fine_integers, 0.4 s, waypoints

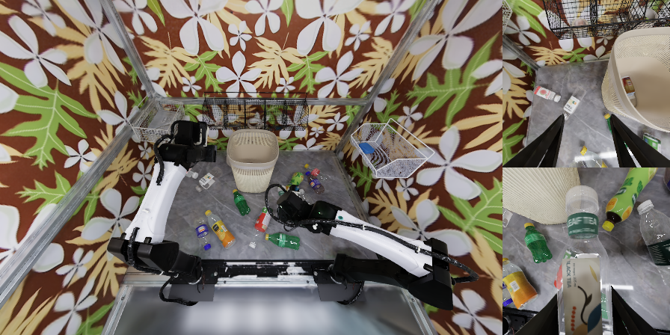R 216 -86 158, 48 16 -86, -5 -98 -21, 55. L 411 250 332, 72 -6 -69, -10 -99 -3, 65. Camera -48 64 797, 63 0 -78, 0 -100 0
21560,-8615,15757,-28505,1580,-7283,5537,41108,25026,33176,28712,-1629,12217,6548

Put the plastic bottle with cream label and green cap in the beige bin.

22303,-9048,23550,-28059,1497,-8420,1456,36921,29593,30361,29693,-2239,11464,6502
